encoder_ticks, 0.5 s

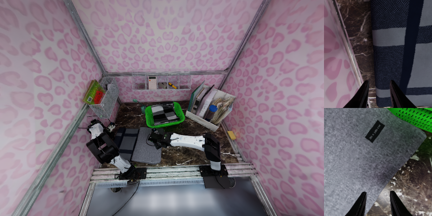R joints 69 113 90 -48 16 36, 200 101 96, 36 20 -91, 50 -86 1, 36. L joints 42 100 74 -61 5 50, 254 510 78, 9 -2 -100, -14 -99 1, 34. Camera -108 66 898, 64 0 -77, -3 -100 -2
2837,3331,3071,1500,2228,2462,36,2522,3190,2893,1356,2101,2616,34

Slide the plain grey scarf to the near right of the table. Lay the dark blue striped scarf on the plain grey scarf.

2831,3344,2993,1597,2220,2440,45,2535,3232,2845,1426,2116,2624,38
